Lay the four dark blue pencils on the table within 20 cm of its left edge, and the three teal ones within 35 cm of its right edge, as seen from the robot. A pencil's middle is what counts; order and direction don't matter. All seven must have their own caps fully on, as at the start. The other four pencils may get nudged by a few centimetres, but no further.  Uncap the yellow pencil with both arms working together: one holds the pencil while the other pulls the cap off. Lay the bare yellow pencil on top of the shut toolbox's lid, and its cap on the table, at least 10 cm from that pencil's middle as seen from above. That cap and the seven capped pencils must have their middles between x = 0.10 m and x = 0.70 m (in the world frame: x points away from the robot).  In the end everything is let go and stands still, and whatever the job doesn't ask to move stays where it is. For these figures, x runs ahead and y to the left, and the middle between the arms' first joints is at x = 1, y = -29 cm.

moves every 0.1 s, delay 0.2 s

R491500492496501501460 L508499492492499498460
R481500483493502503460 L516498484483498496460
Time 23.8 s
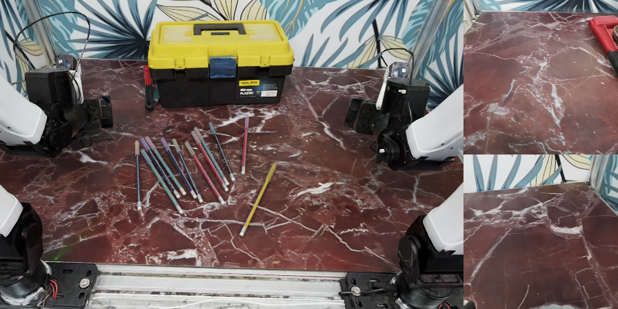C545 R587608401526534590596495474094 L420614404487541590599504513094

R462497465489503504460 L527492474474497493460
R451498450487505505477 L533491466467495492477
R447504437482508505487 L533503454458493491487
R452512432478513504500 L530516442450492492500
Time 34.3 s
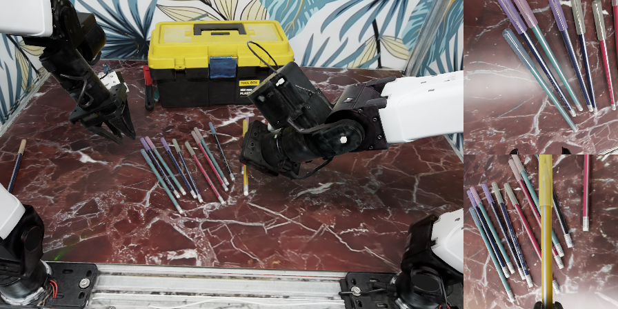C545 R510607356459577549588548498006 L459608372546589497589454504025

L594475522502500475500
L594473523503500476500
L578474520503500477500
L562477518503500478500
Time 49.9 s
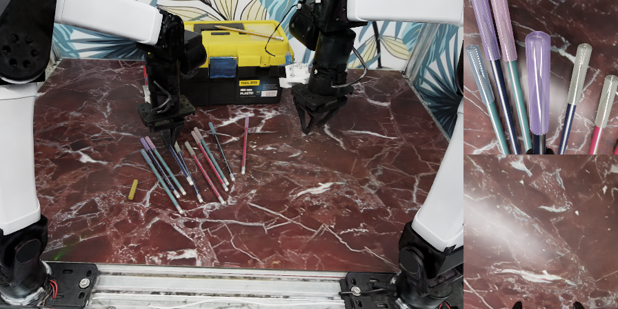C545 R545606379501600499584500555032 L470621379498600494588505547006

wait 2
R489502498 L488501501500502500495
R477505496 L475501502501504500495
R451511493 L446500503501507499495
R433518490 L425500503502510499495
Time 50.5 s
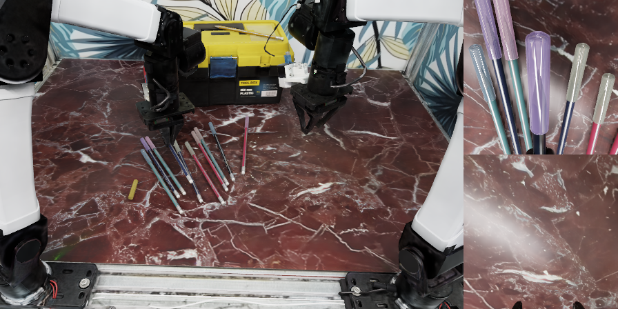C545 R542606378501600500583500556032 L468620380498600494588504547006

R422525489498503498500 L413500504502513499495
R420527489498505498500 L412501506503516499495
R421526490498506498482 L414503506503520499495
R421525491499507498482 L415505505503521499495
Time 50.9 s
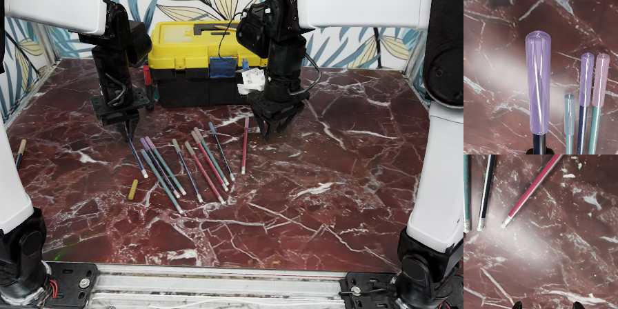C545 R517610374500600499580500560032 L441618382500600495589502546006

R423527490499507498490 L415505505502522499495
R425530487498507496500 L416506505502522499495
R442533487497506495500 L425512506502520499495
R456535488497506494500 L434520508502518499495
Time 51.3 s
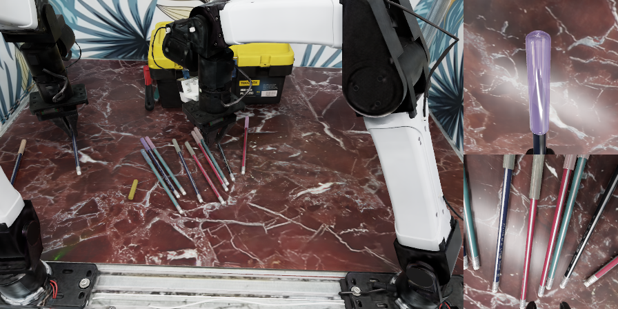C545 R491614374497600502580502560015 L414618383501600497592501539006

R478538490496505493500 L455533506500516499495
R488539494497505493500 L470541507500513499495
R499535495497504494500 L485537509501510499495
R503531496498503494500 L494531508502507500495
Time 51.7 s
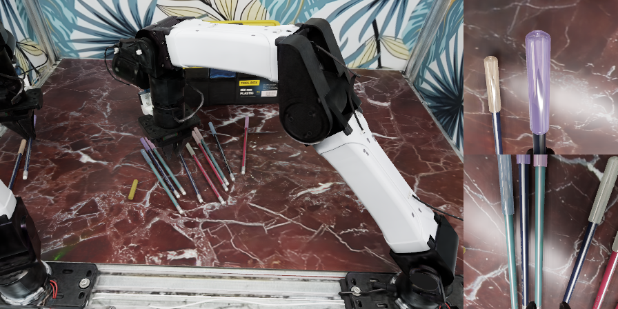C545 R472623371497600501582502557015 L392624383501600496596500529006

R504523497499502496500 L498522505502505500495
R506521497498501495500 L500517501501503499495
R506520496498501495500 L500514501
R506518497498501495500 L501514499
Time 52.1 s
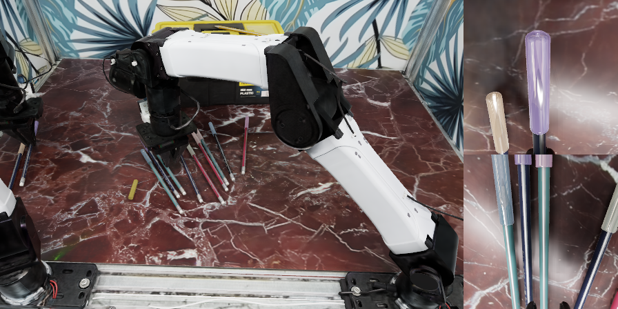C545 R472626371498600500583502556015 L391628386500600498597500524006

R505518497498501495500 L501514498
R505518497498501495500 L501514498
R504516497499500496500 L501512498
R503510499 L501508499
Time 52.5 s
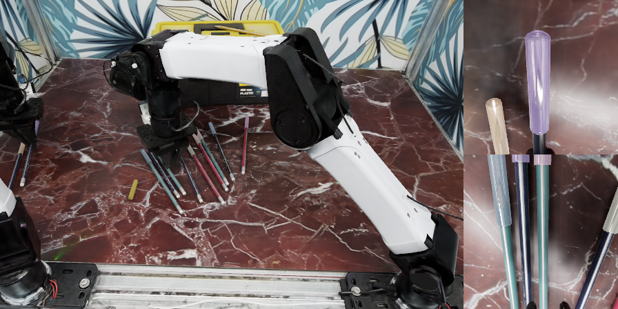C545 R472628371500600499583501555015 L391629386501600498597500523006

R502504499 L500503500
R502501500
hold
hold
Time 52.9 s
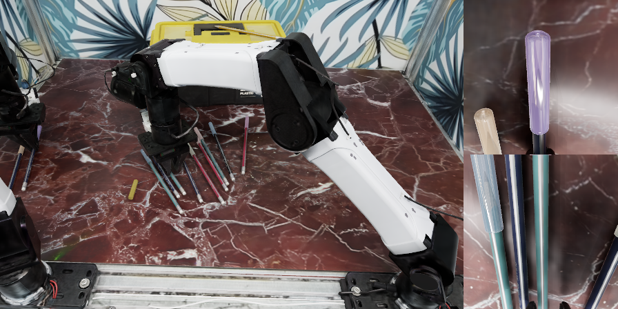C545 R473631370501600498583500555015 L391631386502600498597499522006

R501498501
R500498501
R500497501
R499497500
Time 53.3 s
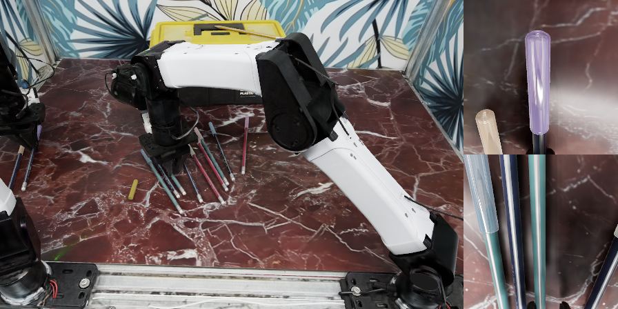C545 R473631370502600498583499555015 L391631386501600498597499522006

R500497500
R499497500
R499497500
R499499499 L500488500500500500521
R498500498 L500477500500500500521
R499502498 L500466501500500501516
R500504498499500499500 L499456503
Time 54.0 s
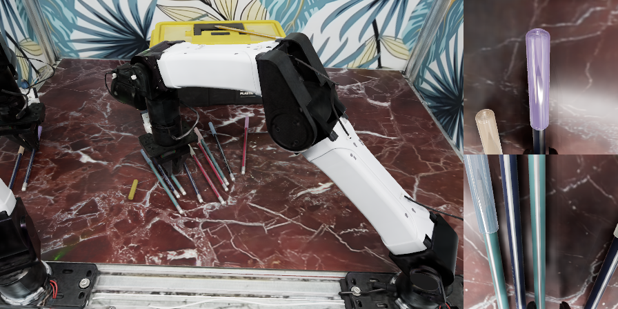C545 R473631370502600499583499556015 L391631385502600497597499522025

R501506499 L499462503
R501507499 L500472501
R501509499499500498500 L501483499
R502511499 L500487500
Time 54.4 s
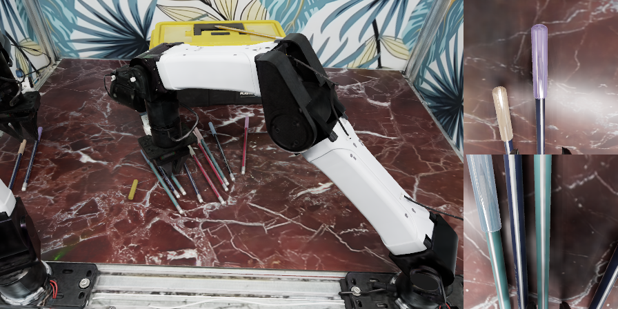C545 R473632369502600498583499556015 L391624386502600497597499522025

R502510499 L500487502
R502510499 L499487503
R502510499 L499488504503500502500
R502510499 L498490504503500501500
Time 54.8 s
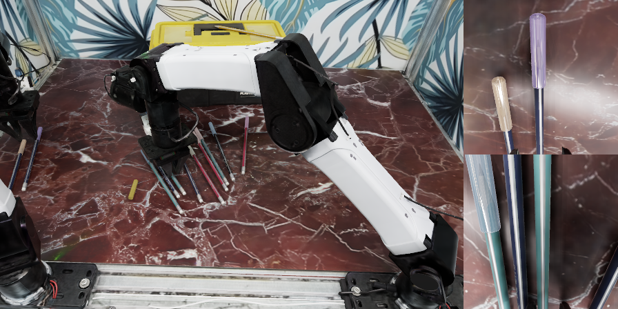C545 R473632369502600498583499556015 L391623385502600496597499523025

R502509499 L499495503
R502509499
R501505499
R501504499
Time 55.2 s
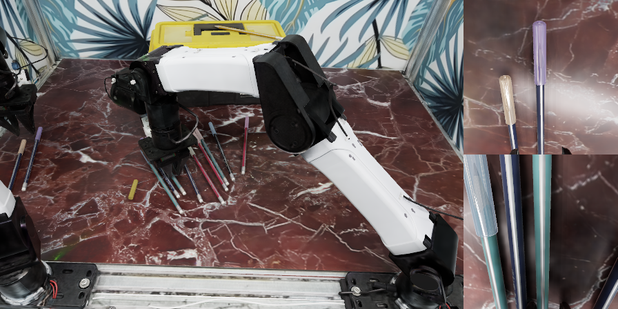C545 R473633369503600498583499556015 L391620386501600499597499522025

R501504499
R501504499
R501504499
R501504499
R501504499
R501504499
R501504499
R501504499
R501503499
R501502499499500499486
R501501499499500499486
R503489501499501498495
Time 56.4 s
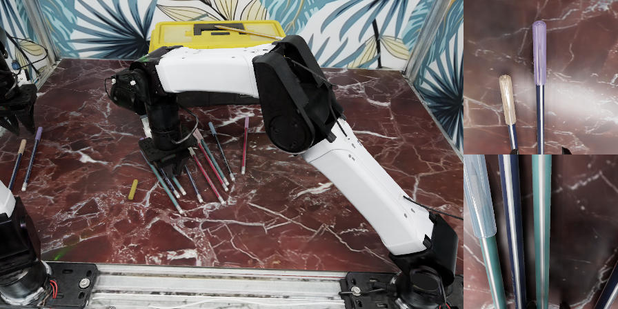C545 R473633369503600498583499556011 L391620386501600499597499522025

R503477501
R503465501
R504454500
R504458500
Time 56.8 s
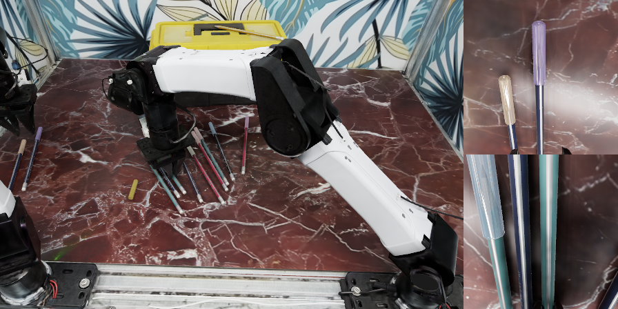C545 R472632369505600497583498556006 L391620386501600499597499522025

R505468499
R508481498
R505485499
R502485501
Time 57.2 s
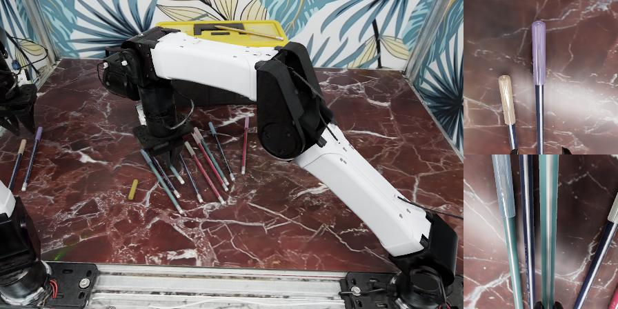C545 R472625369505600497583498556006 L391620386501600499597499522025

R501485502
R500485502
R499486503501500503496
R499489502501500503496
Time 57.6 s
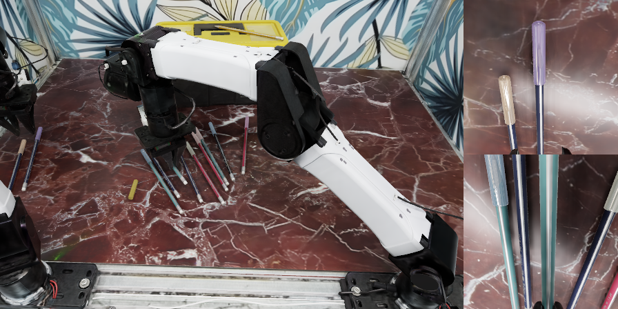C545 R474624368507600496583497556006 L391620386501600499597499522025

R499490502501500503496
R498490502501500503496
R499491502
R499494502
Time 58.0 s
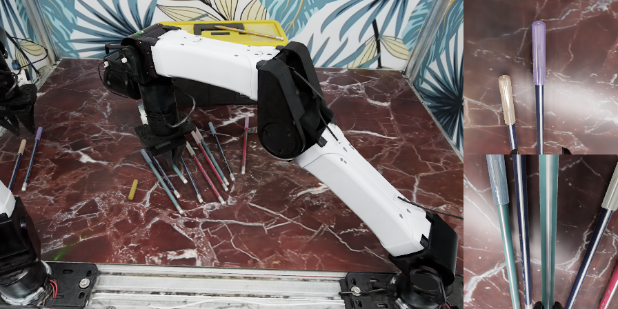C545 R474624368506600496583497556006 L391620386501600499597499522025

R499497501
hold
R499503499
R499503499
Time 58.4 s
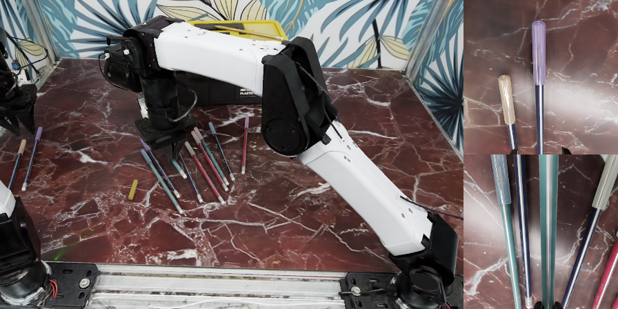C545 R474621369504600497583498555006 L391620386501600499597499522025

R500503499
R500502499
hold
hold
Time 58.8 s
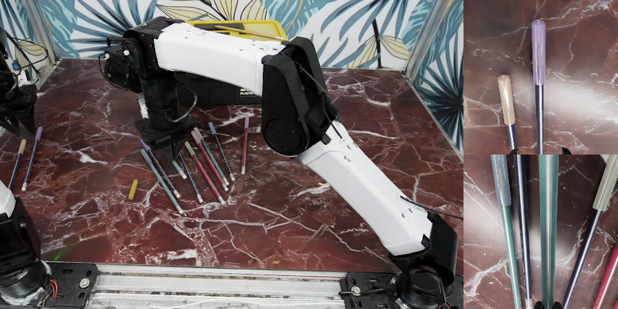C545 R473621369504600497583498555006 L391620386502600498597499522025

hold
R513500500500502500496 L512500498500497500500
R526500501500504500496 L524500497500495500500
R552498503501506501496 L549498494500491501500
R565492510504508505496 L569492496503489502500
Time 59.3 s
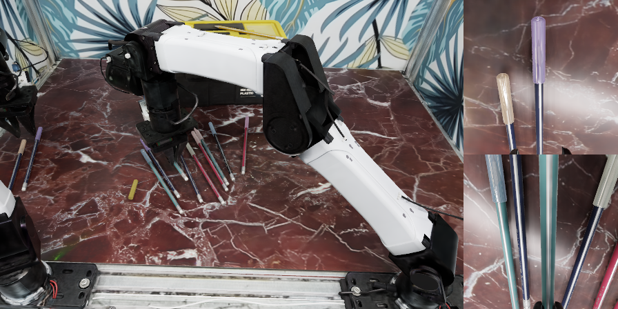C545 R478624367508599494583496555006 L393622384503600495597498524025

R575491514505509507496 L580487497505486503500
R573492516506509508496 L581486498506482503500
R572497515506508507496 L579489498505479503488
R575501513505507505496 L580492496505477502488
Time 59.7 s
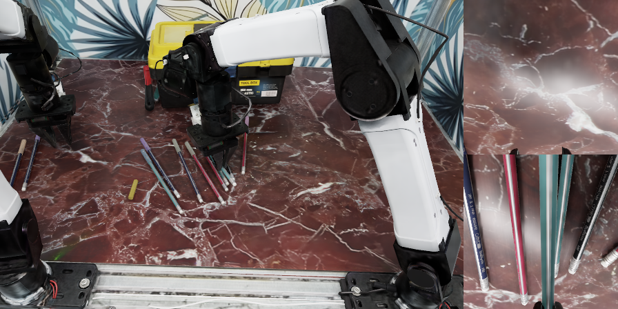C545 R506621366507600494589497545006 L419622380502600493596500528025

R577501511504506504496 L580494495505477502493
R579500510504506503496 L580494494505477501500
R580500509503505503496 L569498496505479501500
R582501508502504502496 L559502499504481501500
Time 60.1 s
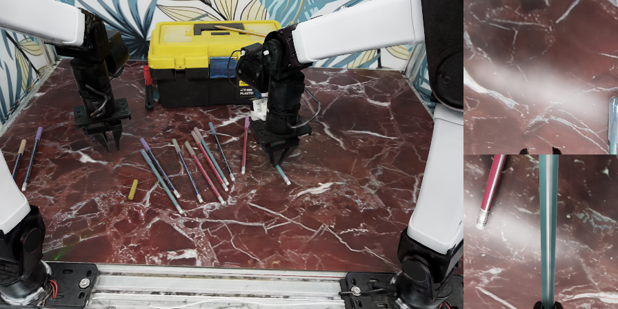C545 R534620368503600496594499533006 L447622376501600495592501540014

R583502506502502501496 L541511505504485501500
R583504505501501501496 L529517508504488500500
R574510503500499501496 L515514509505492500500
R564517503500497501496 L508511508505494500500
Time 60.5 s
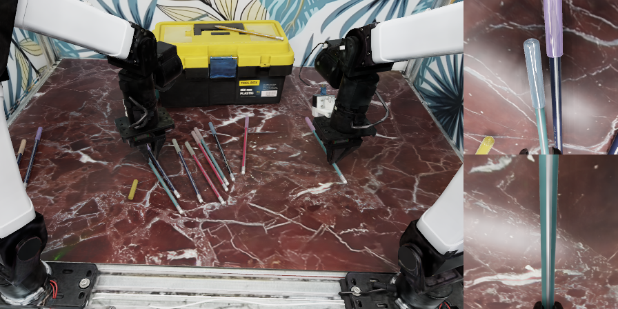C545 R561620369502600498598499522006 L462626372501600494588502548014

R543528502500494501496 L503505506504497500500
R527535503500492501496 L502502504503498501500
R511534503499492502496 L502500504
R504529504499494502496 L501500503
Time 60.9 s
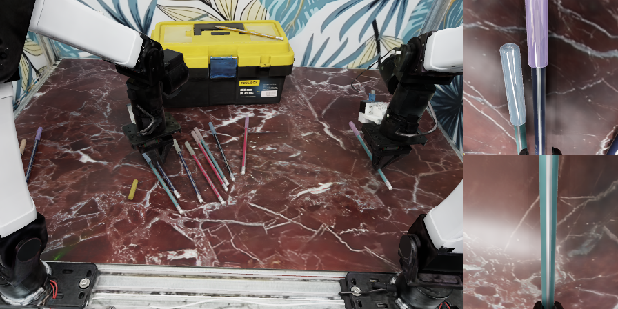C545 R583625368502600499598498518006 L464629374502600497585500553014

R499517505501496502496 L501500502
R499511504 L501499502
R499508501
R499507499 L499499502
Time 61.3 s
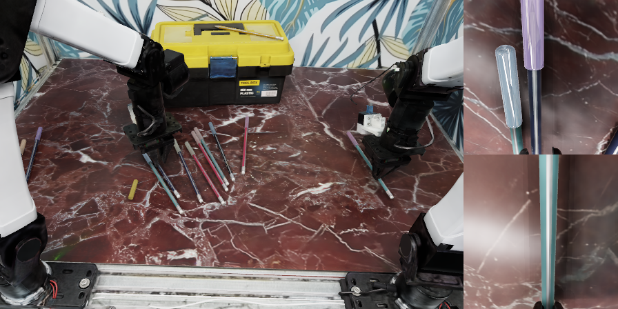C545 R584630369502600500597498522006 L465629374502600497584499554014

R498507498497499501496 L499499502
R498507497497500501496 L499499502
R498506497497500501496
R499504498
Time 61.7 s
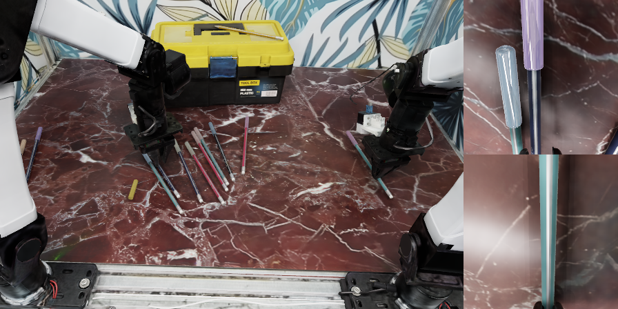C545 R584631369502600500597498523006 L465629374501600498584500554014

R499502499
hold
hold
hold
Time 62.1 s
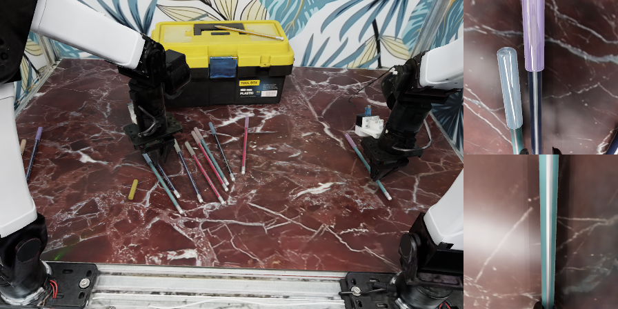C545 R584632369501600499597499523006 L464629374501600498584500554014

hold
R500488500500500500522 L501501500
R500477500500500500522 L501502499499501500500
R500466500500500500516 L501505498
R500456503 L500507497498501501500
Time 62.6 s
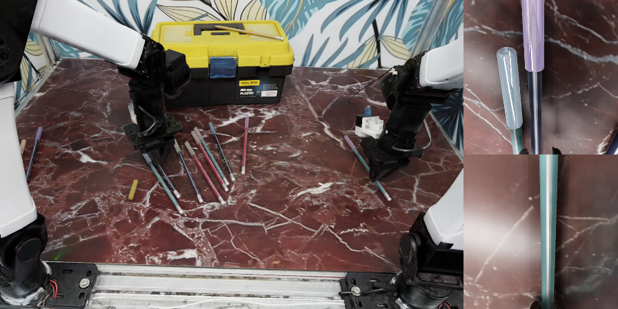C545 R584632368501600498597500523018 L465629374501600499584500554014

R501465502 L500508497497501501500
R500477499 L499509496496501502500
R500489496 L499509496496501502500
R500491498 L499507496497501501500
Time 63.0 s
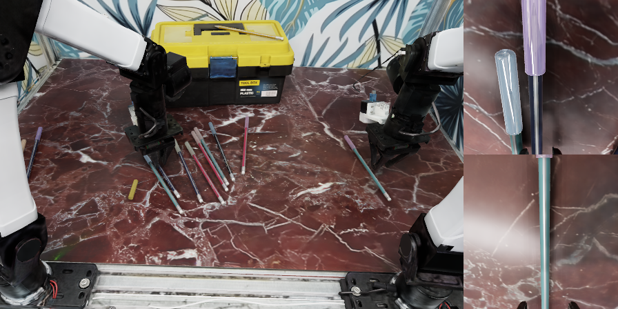C545 R584623370501600499597500523026 L464631374500600497584502554014

R500491501 L500504497
R500491502 L500503497
R500492503 L500503497
R501493503 L500503497
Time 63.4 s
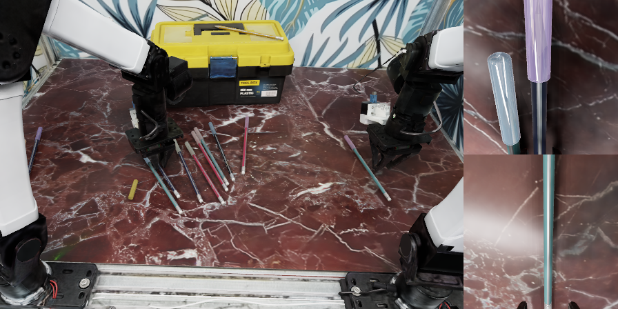C545 R584623368500600497597500523026 L464633374499600495584504554014

R501496502 L500503497
L500503497
L500503497
L500503497
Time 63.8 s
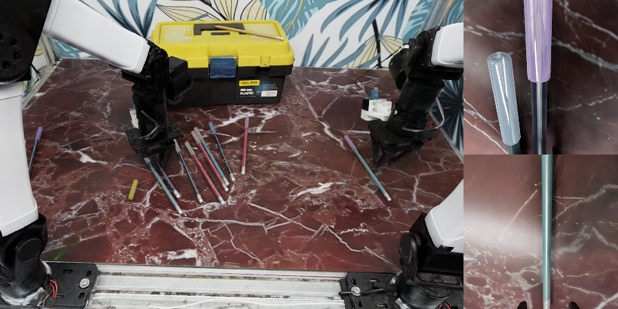C545 R584621369501600498597500523026 L464633374499600495584504554014

L500503497
L500503497
L500503497
L500503497
L500503498
L500502498499500500486
L500501498499500500486
L497488496498500501495
L497476496498500501495
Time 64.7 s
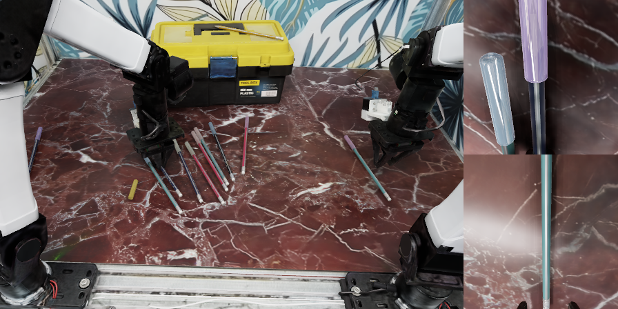C545 R584621369501600498597500523026 L465633374499600496584503554006

L498464496498500501495
L500454499
L500460500
L499469499
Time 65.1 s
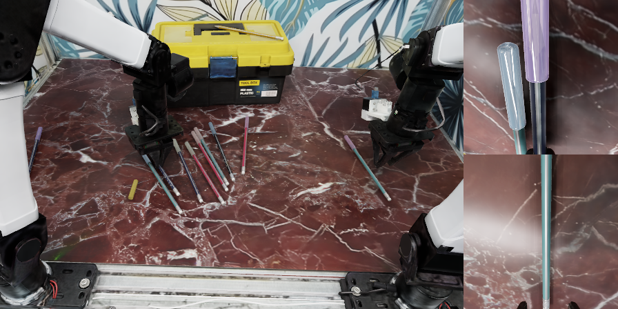C545 R584621369501600498597500523026 L464628373497600492584507554006

L498479498
L499483499
L500483501503500498495
L501483502504500498495
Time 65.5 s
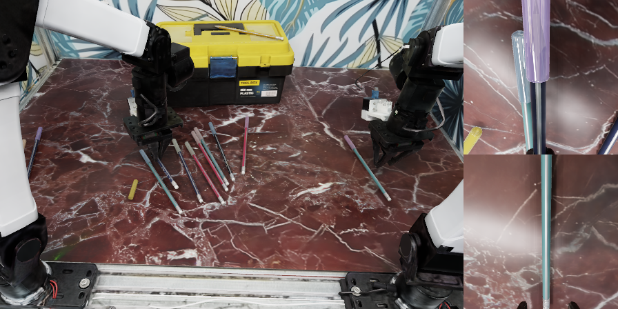C545 R584621369501600498597500523026 L464625373496600491584508553006

L501485503504500498495
L502489503503500498495
L501495502
hold
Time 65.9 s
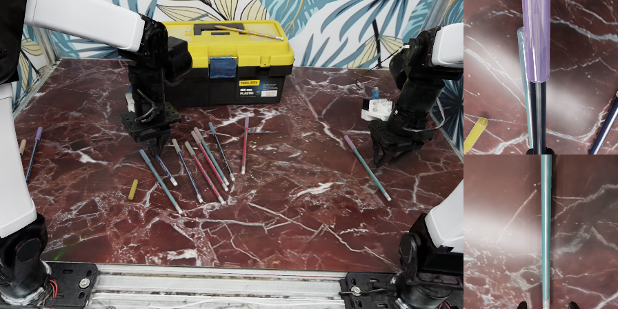C545 R584621369501600499597500523026 L464621373498600494584505554006

hold
hold
R488500499500498500500 L490501503500503499495
R477500498500497500500 L479500506501505499495
R451500496500495500500 L455500511501509499495
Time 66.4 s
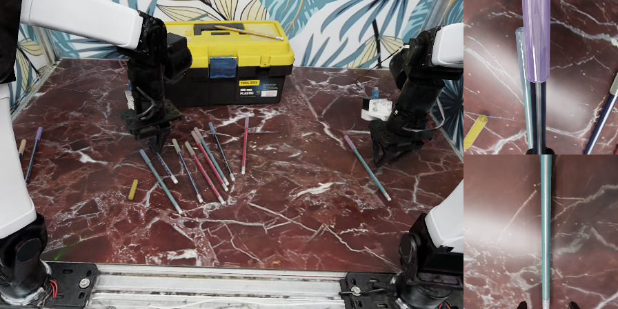C545 R584621369501600499597500523026 L464620373498600494585505553006

R432500493500495500500 L433501515502511499495
R420501490499496500500 L421502517502514499495
R419501489499499499500 L420502519502517499495
R420501492499501499500 L422502520503520499495
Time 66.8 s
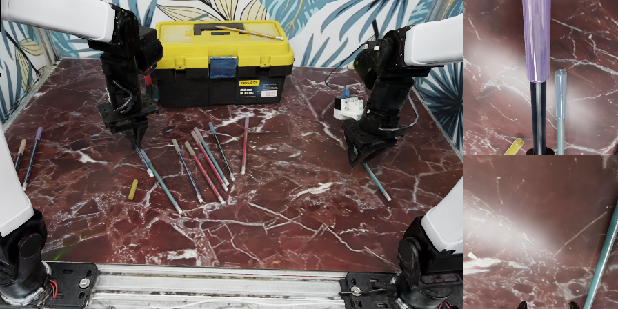C545 R563620368500600499593500537026 L446619378500600494587503549006

R420502494499502498500 L423502520503522499495
R422504492498502498493 L423504523503522499495
R422504491498501497493 L423506526503521499495
R423504491498501497500 L434517521501518499495
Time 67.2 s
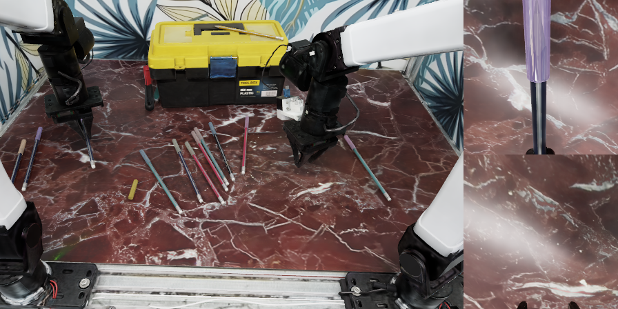C545 R538620367498600500589501545025 L422618383501600496592501540006

R422505491498500497500 L445525516500515499495
R424505490498500496500 L465533511500512499495
R425506489498499495500 L477538511501509499495
R426508488498499495500 L487533510502506500495
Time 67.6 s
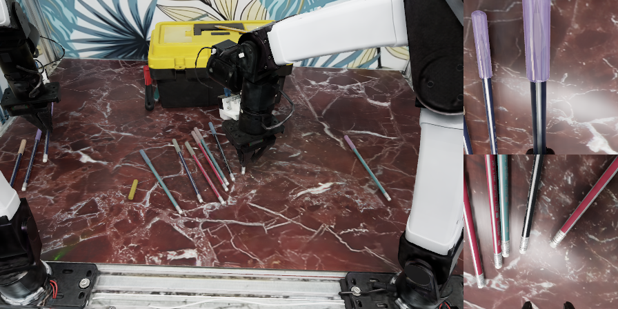C545 R505619367496600501586503551020 L400622388501600496596500528006

R428511487498499494500 L493529508502503500495
R441516487498500493500 L496522504
R455521488497500492500 L497518502
R477529489497502491500 L498515501
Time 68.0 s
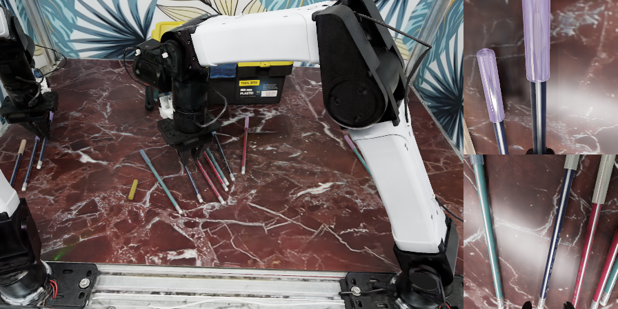C545 R479619366494600501583504556020 L397627391500600498597500523006

R489534492497503491500 L498514499
R501532492498503491500 L499514498
R503527494499502493500 L499514498
R504519495500502495500 L499513498
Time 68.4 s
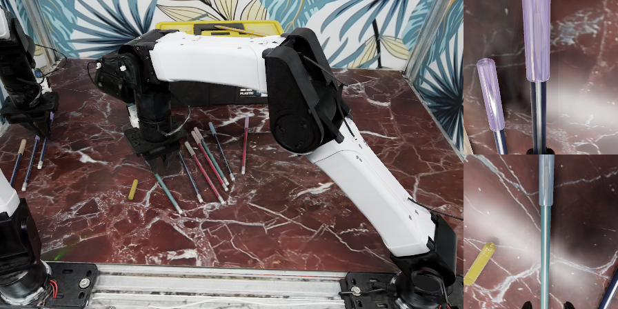C545 R468624365496600499582504557020 L397628391500600499598500522006

R504515496500502495500 L499508499
R504515496500501495500 L499503501
R504514496500501495500
R503514496500501496500
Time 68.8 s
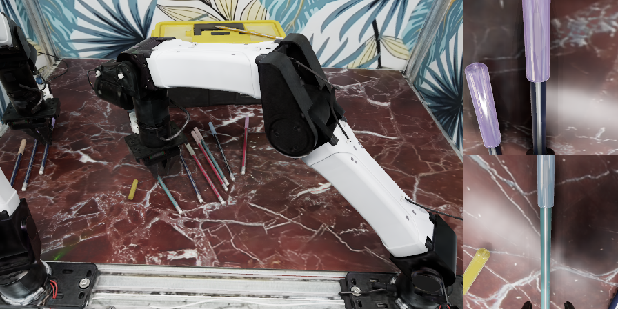C545 R468627364498600498583503556020 L397632391501600497597500523006

R503514497500501496500
R503513497500501496500
R503512497500501496500
R502507498
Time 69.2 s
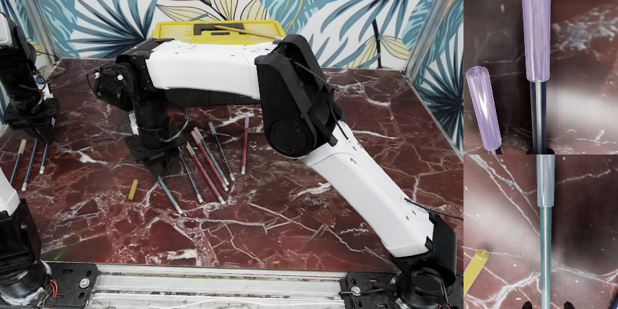C545 R468628364500600498583501556020 L397632391501600498597500523006

R501502500
hold
R501498501
R501498500
